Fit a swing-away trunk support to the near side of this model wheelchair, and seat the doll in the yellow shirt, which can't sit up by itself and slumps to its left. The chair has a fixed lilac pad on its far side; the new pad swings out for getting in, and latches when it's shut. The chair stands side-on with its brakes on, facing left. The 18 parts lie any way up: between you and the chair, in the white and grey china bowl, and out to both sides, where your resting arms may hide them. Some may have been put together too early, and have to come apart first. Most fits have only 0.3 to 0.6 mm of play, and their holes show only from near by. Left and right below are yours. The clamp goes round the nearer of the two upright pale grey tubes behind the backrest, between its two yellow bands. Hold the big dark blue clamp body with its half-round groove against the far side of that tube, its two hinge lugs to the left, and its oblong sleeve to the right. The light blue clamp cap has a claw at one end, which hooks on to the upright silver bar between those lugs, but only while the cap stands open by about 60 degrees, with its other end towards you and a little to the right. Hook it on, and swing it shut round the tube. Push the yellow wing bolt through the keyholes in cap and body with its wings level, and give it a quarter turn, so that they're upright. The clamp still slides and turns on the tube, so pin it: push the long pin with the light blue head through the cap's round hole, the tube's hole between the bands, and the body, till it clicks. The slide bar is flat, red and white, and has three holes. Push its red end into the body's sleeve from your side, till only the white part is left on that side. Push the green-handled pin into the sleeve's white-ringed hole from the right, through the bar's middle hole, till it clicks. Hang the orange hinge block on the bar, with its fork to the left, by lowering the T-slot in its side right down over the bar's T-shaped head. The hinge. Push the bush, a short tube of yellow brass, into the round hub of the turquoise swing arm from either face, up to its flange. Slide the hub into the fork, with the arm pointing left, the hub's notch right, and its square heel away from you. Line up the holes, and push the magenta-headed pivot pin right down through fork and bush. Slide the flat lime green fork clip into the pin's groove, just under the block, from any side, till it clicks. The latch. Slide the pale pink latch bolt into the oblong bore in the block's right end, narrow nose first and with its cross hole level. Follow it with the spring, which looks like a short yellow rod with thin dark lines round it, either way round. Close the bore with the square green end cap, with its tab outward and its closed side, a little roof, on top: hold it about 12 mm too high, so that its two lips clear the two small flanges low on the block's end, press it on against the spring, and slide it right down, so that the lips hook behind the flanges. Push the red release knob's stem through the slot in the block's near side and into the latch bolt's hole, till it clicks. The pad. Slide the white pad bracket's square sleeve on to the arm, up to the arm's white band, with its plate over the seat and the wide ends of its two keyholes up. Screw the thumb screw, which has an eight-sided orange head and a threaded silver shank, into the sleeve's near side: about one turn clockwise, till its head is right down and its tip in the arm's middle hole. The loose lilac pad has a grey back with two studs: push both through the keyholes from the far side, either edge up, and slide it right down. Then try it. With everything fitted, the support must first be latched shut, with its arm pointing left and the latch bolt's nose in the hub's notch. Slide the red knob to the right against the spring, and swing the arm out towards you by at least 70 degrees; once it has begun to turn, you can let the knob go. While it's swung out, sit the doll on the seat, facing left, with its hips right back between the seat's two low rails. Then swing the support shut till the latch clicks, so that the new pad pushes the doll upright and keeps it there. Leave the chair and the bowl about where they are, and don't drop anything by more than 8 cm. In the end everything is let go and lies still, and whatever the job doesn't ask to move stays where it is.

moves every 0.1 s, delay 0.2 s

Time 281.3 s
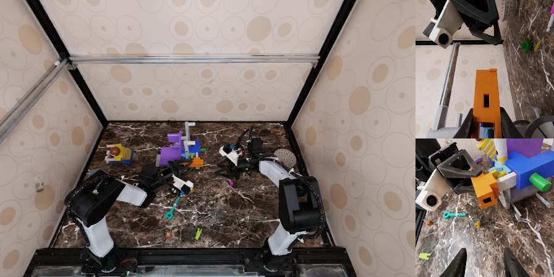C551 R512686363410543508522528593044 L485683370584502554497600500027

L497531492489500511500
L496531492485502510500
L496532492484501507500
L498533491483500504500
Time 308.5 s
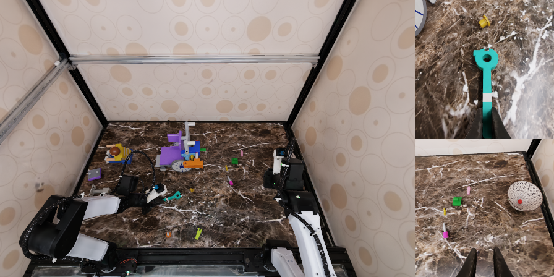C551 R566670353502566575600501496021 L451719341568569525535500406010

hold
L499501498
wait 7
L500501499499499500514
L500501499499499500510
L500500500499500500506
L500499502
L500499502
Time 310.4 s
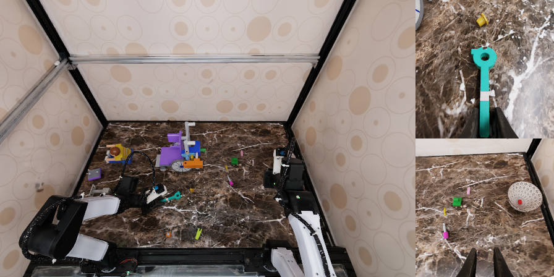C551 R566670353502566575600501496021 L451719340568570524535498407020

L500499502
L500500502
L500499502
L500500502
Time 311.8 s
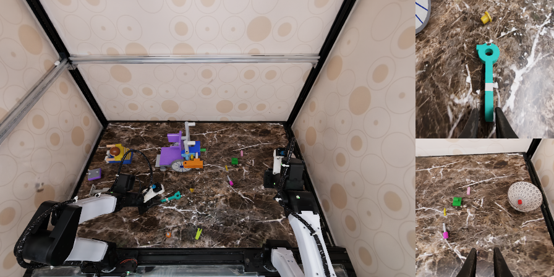C551 R566670353502566575600501496021 L448714342564572525534502406020

L537492505508527542507
L536497504511525545505
L534495500515523544505
L532492500518522541500
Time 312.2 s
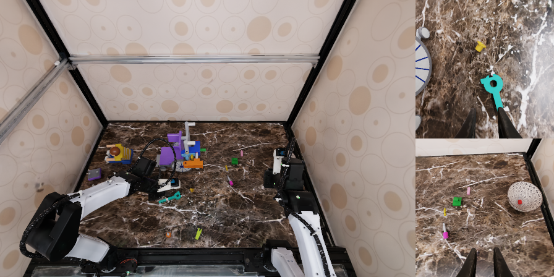C551 R566670353502566575600501496021 L465707347544588518499520402028

L529490499519519536500
L526489498520517532500
L517498501517513526500
L511506505514510520500
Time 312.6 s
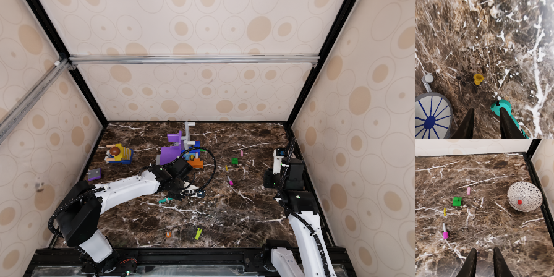C551 R566670353502566575600501496021 L480704347521594526469531410030

L500514509509504513500
L495515511506501508500
L497508509504500503500
L498503506503500501500
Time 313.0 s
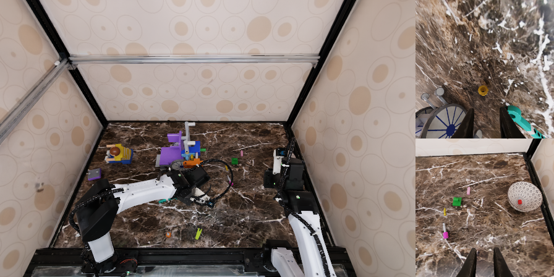C551 R566670353502566575600501496021 L485707347506593535451534419030

L497502504
L496503502
L496503502
L495503501
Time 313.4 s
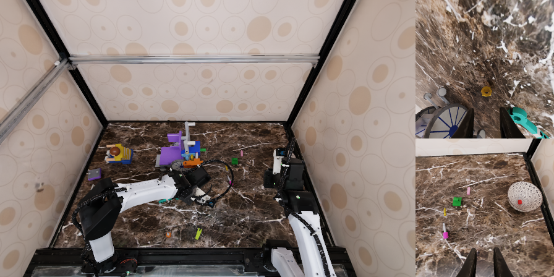C551 R566670353502566575600501496021 L486707348506593537451535421030

L495503501
L496503500
L498501501
hold
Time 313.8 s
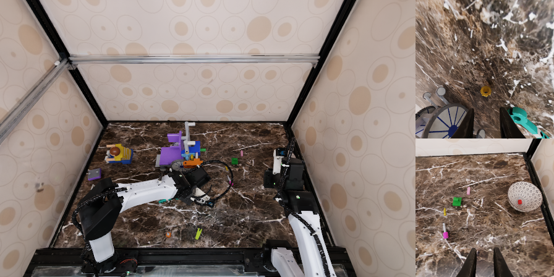C551 R566670353502566575600501496021 L485708348506592538451535420030

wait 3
L500508504500499501500
L500515508
L500515509
L500514509501499501500
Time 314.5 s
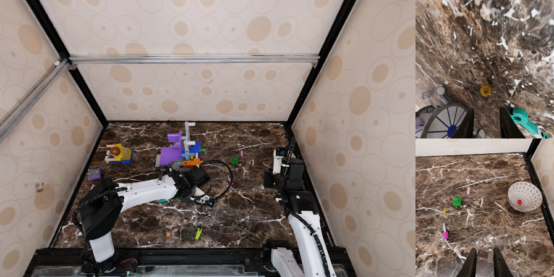C551 R566670353502566575600501496021 L484709349505592538451535420030

L501510508
L502509508
L502509507502500500500
L501508506
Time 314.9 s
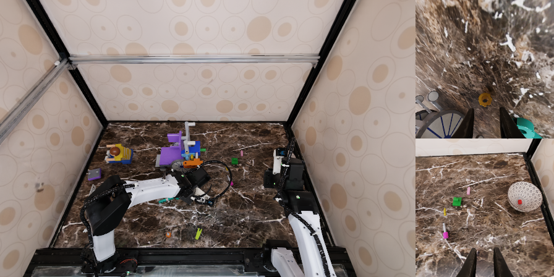C551 R566670353502566575600501496021 L484714351503592538452535419030

L502507505
L502507505
L502507505501499500500
L501505503
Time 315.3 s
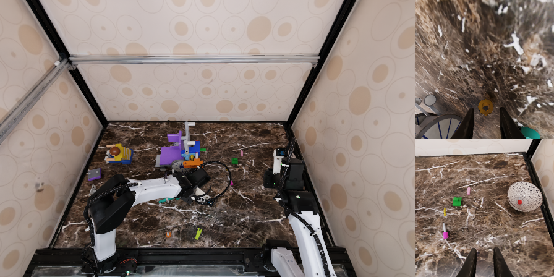C551 R566670353502566575600501496021 L484717353503592539452535420030

L501503502
hold
hold
hold
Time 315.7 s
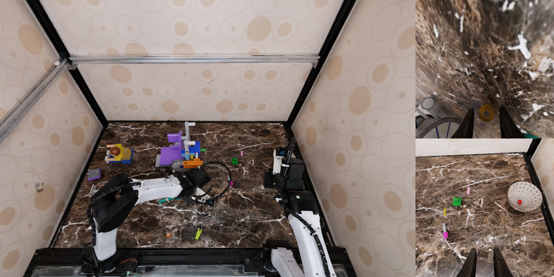C551 R566670353502566575600501496021 L484718354502592540452536420030

hold
L500500500500500500495
L500500500500500500495
L500500500500500500490
L500500500500500500490
